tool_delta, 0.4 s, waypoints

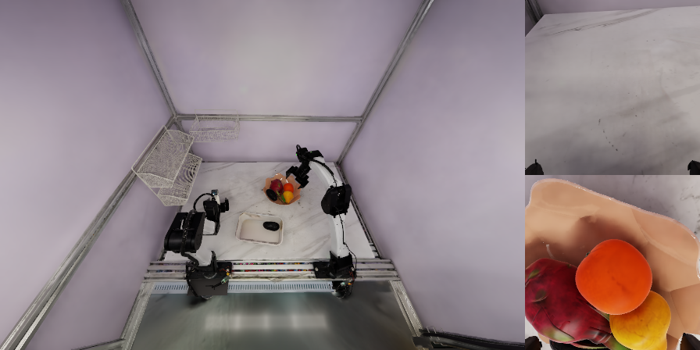R 205 761 586, -27 96 6, 72 25 -65, 90. L -263 830 495, -14 42 90, 99 8 11, 93. Camera 890, 1 77 64, 100 -2 0

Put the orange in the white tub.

R503501503499499512501 L500500500
